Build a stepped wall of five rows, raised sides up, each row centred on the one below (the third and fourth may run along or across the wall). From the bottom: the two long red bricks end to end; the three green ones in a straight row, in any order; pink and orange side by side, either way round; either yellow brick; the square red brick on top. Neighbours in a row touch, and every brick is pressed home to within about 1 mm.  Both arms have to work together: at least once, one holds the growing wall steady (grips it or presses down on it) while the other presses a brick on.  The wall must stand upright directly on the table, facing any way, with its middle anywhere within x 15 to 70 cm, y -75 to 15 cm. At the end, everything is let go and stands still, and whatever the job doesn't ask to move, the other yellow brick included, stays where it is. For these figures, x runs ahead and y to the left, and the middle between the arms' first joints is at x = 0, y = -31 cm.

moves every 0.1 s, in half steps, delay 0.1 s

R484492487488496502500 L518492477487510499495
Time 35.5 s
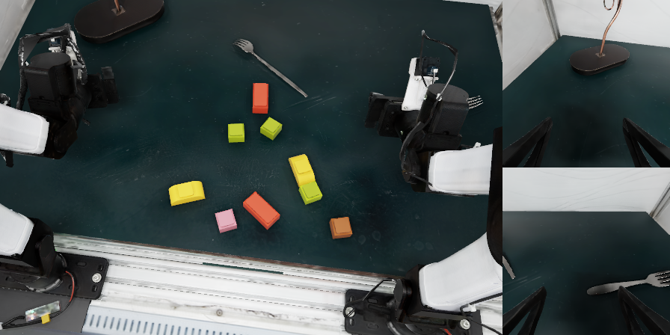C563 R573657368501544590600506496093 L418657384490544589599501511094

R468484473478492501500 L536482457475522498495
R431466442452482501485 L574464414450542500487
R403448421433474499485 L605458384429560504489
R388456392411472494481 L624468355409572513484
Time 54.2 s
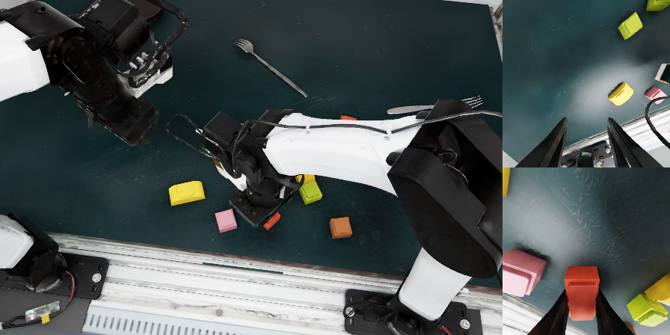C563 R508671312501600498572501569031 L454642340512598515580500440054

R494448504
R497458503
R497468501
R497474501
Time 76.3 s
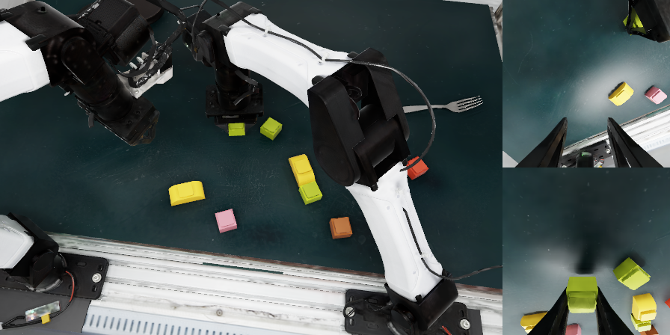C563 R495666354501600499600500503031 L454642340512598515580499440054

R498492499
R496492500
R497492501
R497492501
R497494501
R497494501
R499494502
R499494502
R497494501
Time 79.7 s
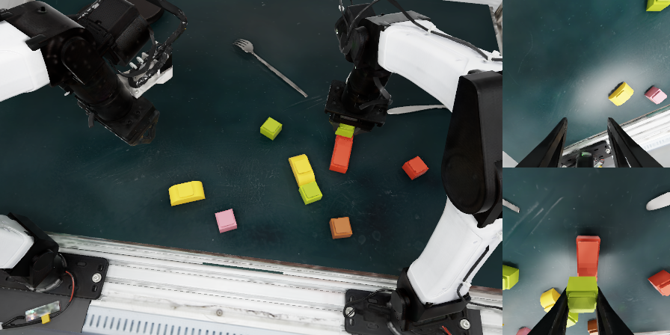C563 R547661351498600506596503472031 L454642340512598515580499440054

R505528489492500499490
R505528489492500499490
R505526489492500499490
R503522493494500499490
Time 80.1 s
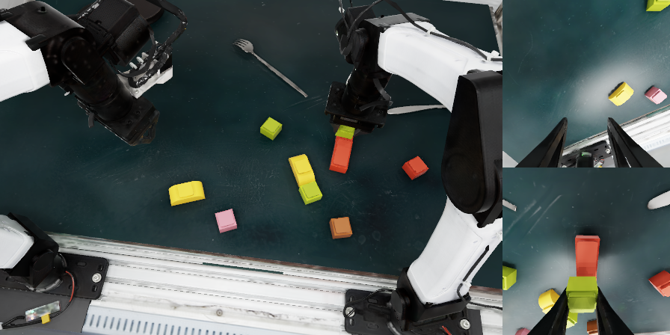C563 R548663350499600504596503472031 L454642340512598515580499440054

R502514496
R501506498
hold
hold
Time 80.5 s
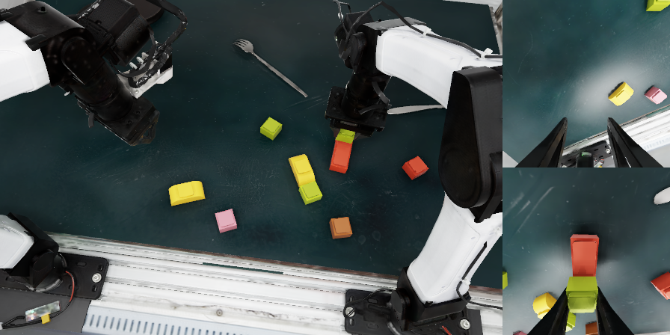C563 R548665350499600502596502473031 L454642340512598515580499440054

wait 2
R500500496498502499490
R501500494
R501500494
R501500494
R500498496
hold
R501496498
hold
R500502496496502500490
R500508496
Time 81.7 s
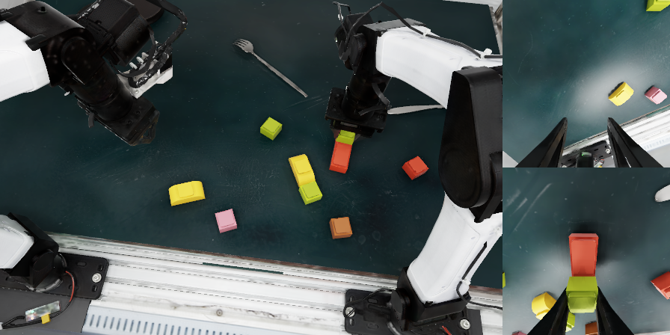C563 R548665349499600502596501472031 L454642340512598515580499440054

R500510496494500499490
R501514498494500499490
R502518496492500499490
R501518498494500499490
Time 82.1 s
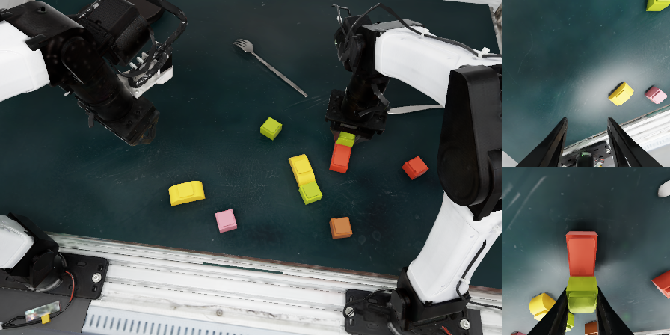C563 R548666348499600500596500472031 L454642340512598515580499440054

R502530494490500498490
R502542490485500495490
R504556486480500496490
R504568480476500496490
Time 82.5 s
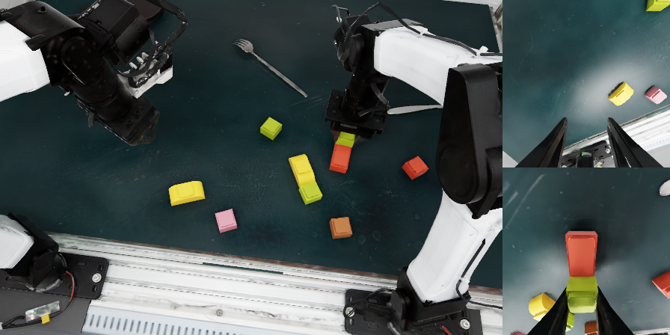C563 R548666348500600498596500472031 L454642340512598515580499440054

R505568478478500495490
R505568478480500496490
R504540486492500499490
R500512496502500501490
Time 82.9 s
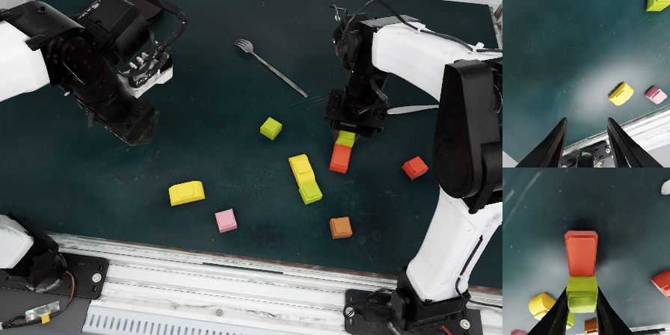C563 R548666348500600496596499472031 L454642340512598515580499440054

R500514496
R502516496
R501516498
R501516498
